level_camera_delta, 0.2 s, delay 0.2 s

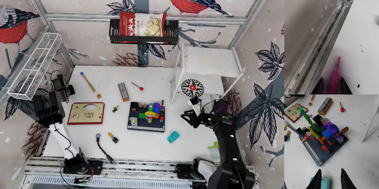R 229 760 358, -67 58 47, 69 25 68, 30. L -529 915 630, -25 69 68, 93 -1 36, 26. Camera 932, 0 84 54, 100 0 0

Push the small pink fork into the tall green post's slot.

R500500500500500500501 L504503500498502500499
